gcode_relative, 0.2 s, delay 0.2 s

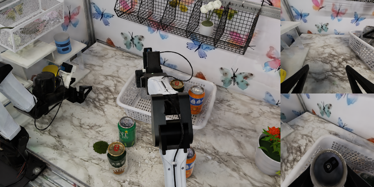R 512 82 120, 64 49 -59, 60 -80 -1, 57. L 352 303 100, 96 -7 -26, -7 -100 4, 93. Camera -229 -328 823, 62 37 -69, 51 -86 0

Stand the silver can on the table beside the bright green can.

T1 G91 G1 X1.5 Y-0.4 Z10.5 A0.3 B0.2 C0.4 S43.3
